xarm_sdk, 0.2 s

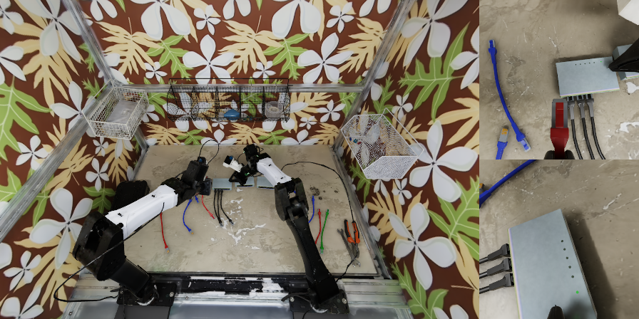R 487 31 44, -1 73 -69, 94 -23 -25, 0. L 389 135 155, 64 -8 -76, -11 -99 1, 6. Camera -97 -48 886, 65 4 -76, 4 -100 -2
right.set_servo_cartesian([487.1, 30.7, 43.7, -159.7, -43.0, 62.1])
right.set_gripper_position(0)
left.set_servo_cartesian([388.8, 135.0, 155.2, 179.3, -40.1, -6.0])
left.set_gripper_position(49)

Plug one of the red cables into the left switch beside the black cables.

right.set_servo_cartesian([487.7, 31.5, 46.6, -159.8, -43.2, 62.2])
left.set_servo_cartesian([369.1, 112.5, 162.9, 179.6, -41.9, -1.9])
left.set_gripper_position(0)
